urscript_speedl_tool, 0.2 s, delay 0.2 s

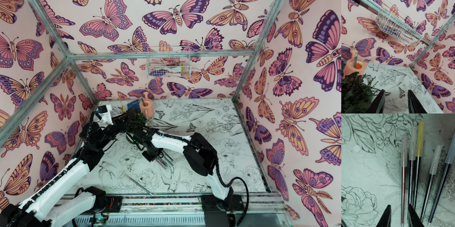R -118 807 348, -8 99 7, 68 0 74, 26. L -220 543 447, 52 2 86, 73 -53 -43, 32. Camera 864, -2 77 64, 100 2 0

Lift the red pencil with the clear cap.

speedl(in_tool([-0.002, 0.000, 0.004, -0.03, -0.01, 0.00]), a=5) # right
rq_move(184) # right
speedl(in_tool([0.002, -0.003, -0.002, 0.00, 0.00, 0.00]), a=5) # left
rq_move(170) # left
